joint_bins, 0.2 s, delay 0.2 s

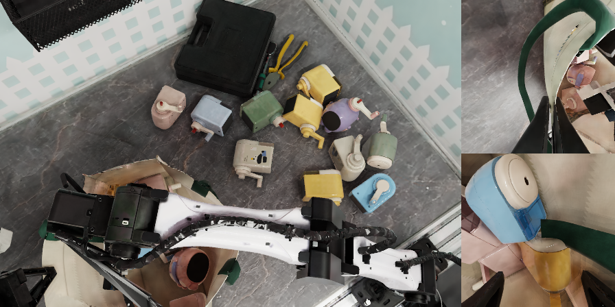R joints 50 140 139 -67 13 -96, 381 101 132, 40 13 -91, 52 78 34, 82. L joints 5 94 81 -67 38 18, 336 236 193, 21 -58 -79, -31 -80 51, 3. Camera 160 1 820, 29 -18 -94, -53 -85 0

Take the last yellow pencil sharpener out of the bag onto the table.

128 130 127 131 128 127 224 128 128 128 128 128 128 0
